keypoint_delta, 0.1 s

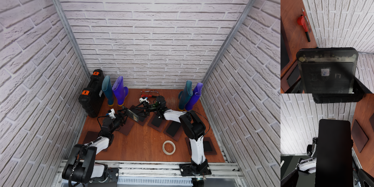R -17 728 441, -97 1 -23, 1 100 -2, 93. L -99 744 437, 57 9 81, 2 -99 10, 73. Camera 936, 1 77 64, 100 -1 0

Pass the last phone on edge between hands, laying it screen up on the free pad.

R500500500500495499500504500 L502490501503495492506470506
